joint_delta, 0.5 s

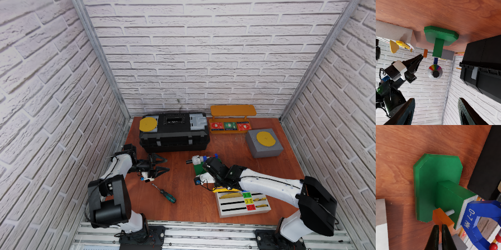R joints 56 94 61 -30 23 -62, 275 -27 105, 56 13 -82, 76 32 57, 3. L joints 15 88 53 -56 67 -99, 276 217 158, 23 -89 -39, 93 32 -18, 54. Camera -91 82 894, 65 3 -76, 3 -100 -2

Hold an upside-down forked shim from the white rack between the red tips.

R446373478275408496514 L500500500500500500501
